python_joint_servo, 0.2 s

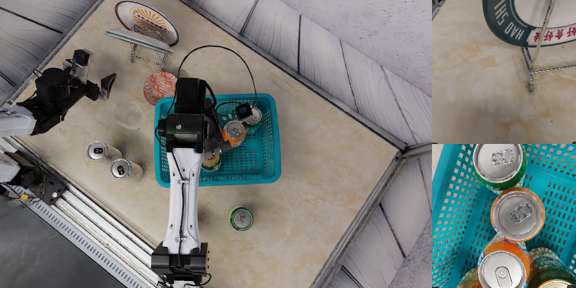R joints 35 127 132 -81 19 65, 425 -80 194, 38 -13 -92, -53 -84 -10, 81. L joints 2 87 24 34 -6 0, 382 336 85, 87 13 -48, 11 -99 -6, 88. Camera 277 -188 960, 15 11 -98, 59 -81 0
right.servo_j([0.614, 2.222, 2.309, -1.408, 0.328, 1.134])
right.gripper.move(0.081)
left.servo_j([0.029, 1.517, 0.419, 0.586, -0.110, 0.002])
left.gripper.move(0.088)

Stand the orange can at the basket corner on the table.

right.servo_j([0.588, 2.291, 2.375, -1.479, 0.328, 1.172])
right.gripper.move(0.082)
